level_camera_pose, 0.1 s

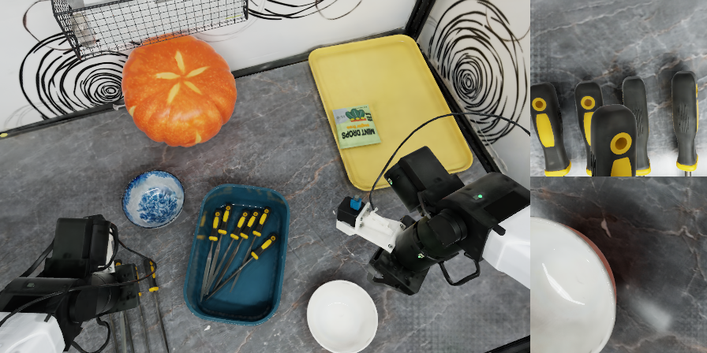R 177 633 134, -29 95 -11, 58 26 77, 25. L -249 686 117, -7 97 23, 98 2 22, 15. Camera 754, 0 90 43, 100 0 0
R544658284471595489558526577025 L438671279493597523598502522015

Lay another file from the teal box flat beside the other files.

R544658284471595489558526577026 L429672278492596528596500527000
